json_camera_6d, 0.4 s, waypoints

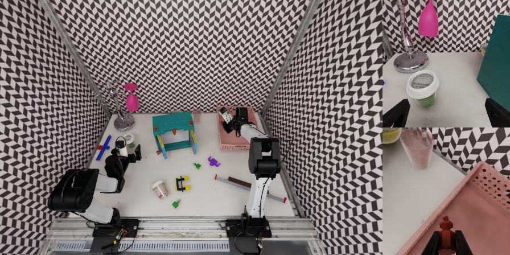R 207 -29 1018, -34 -12 93, 77 -60 21, 20. L -341 105 904, 5 -66 75, 100 2 -4, 93. Camera 878, -1 -64 -77
{"right": {"position": [0.207, -0.029, 1.018], "rotation": [-0.535, -0.792, -0.294, 0.774, -0.599, 0.206], "gripper": 0.020}, "left": {"position": [-0.341, 0.105, 0.904], "rotation": [-0.015, -0.750, -0.661, 0.999, 0.019, -0.044], "gripper": 0.093}}

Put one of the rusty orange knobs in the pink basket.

{"right": {"position": [0.240, -0.012, 1.067], "rotation": [-0.523, -0.833, -0.179, 0.830, -0.546, 0.118], "gripper": 0.008}, "left": {"position": [-0.341, 0.105, 0.904], "rotation": [-0.015, -0.750, -0.662, 0.999, 0.019, -0.044], "gripper": 0.093}}
